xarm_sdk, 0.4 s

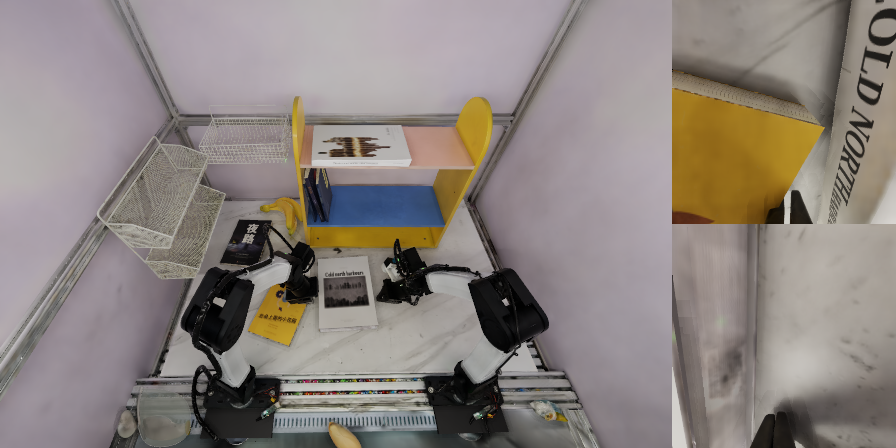R 271 -104 14, 8 57 -82, 13 -82 -55, 0. L 264 128 20, -1 -27 -96, 4 -96 27, 0. Camera -117 50 893, 63 -1 -78, -1 -100 0
right.set_servo_cartesian([270.7, -104.2, 13.7, -146.0, -8.1, 3.7])
right.set_gripper_position(0)
left.set_servo_cartesian([264.2, 128.3, 19.6, 164.4, 1.1, 2.2])
left.set_gripper_position(0)

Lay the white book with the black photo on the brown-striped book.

right.set_servo_cartesian([270.0, -104.6, 11.0, -146.0, -7.8, 3.7])
left.set_servo_cartesian([264.7, 109.0, 19.2, 164.5, 1.2, 2.7])
left.set_gripper_position(1)
